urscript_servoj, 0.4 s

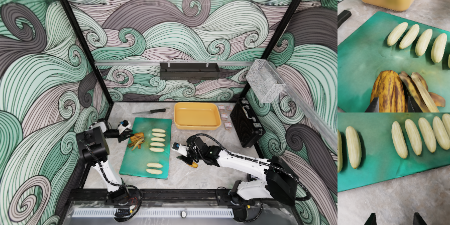R joints 51 79 44 -13 -9 -19, 206 -4 111, 30 61 -73, 94 -31 12, 39. L joints 25 112 70 -50 59 92, 366 312 90, 34 -79 -51, -92 -39 0, 30. Camera -134 62 892, 65 0 -76, 0 -100 0
servoj([0.8980, 1.3830, 0.7654, -0.2306, -0.1578, -0.3337]) # right
rq_move(148) # right
servoj([0.4377, 1.9545, 1.2272, -0.8775, 1.0310, 1.6055]) # left
rq_move(173) # left

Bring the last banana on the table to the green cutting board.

servoj([0.9646, 1.1488, 0.6164, -0.3598, 0.0378, -0.2490]) # right
rq_move(147) # right
servoj([0.4377, 1.9545, 1.2274, -0.8775, 1.0338, 1.6055]) # left
rq_move(171) # left
